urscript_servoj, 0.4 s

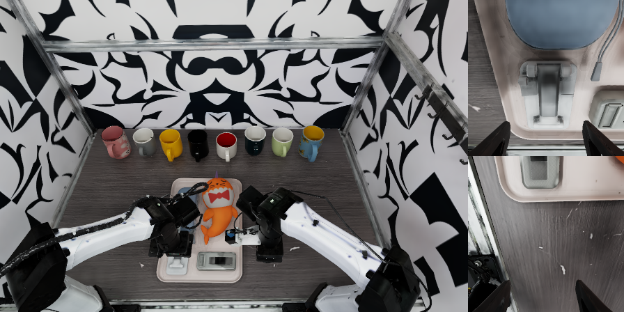R joints 44 77 64 -78 1 -45, 154 -159 132, 0 -1 -100, 100 -2 0, 68. L joints -48 89 57 -58 -1 -46, 170 115 59, -1 0 -100, -3 -100 0, 77. Camera -118 -64 897, 62 -1 -78, -1 -100 0
servoj([0.7673, 1.3423, 1.1139, -1.3556, 0.0136, -0.7825]) # right
rq_move(70) # right
servoj([-0.8371, 1.5542, 1.0035, -1.0051, -0.0165, -0.8115]) # left
rq_move(45) # left

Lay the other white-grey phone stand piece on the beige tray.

rq_move(67) # right
servoj([-0.6035, 1.3336, 1.0048, -1.2354, -0.0151, -0.5755]) # left
rq_move(43) # left
